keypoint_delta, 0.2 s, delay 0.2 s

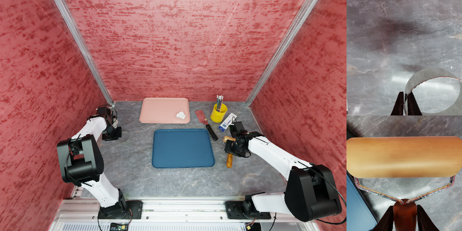R 341 725 327, 10 97 21, 93 -2 -37, 28. L -341 721 409, -3 98 19, 99 0 17, 4. Camera 797, 1 77 63, 100 -1 0

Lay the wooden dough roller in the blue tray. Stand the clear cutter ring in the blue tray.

R495498500521500491470501514 L511499498498500499506500501
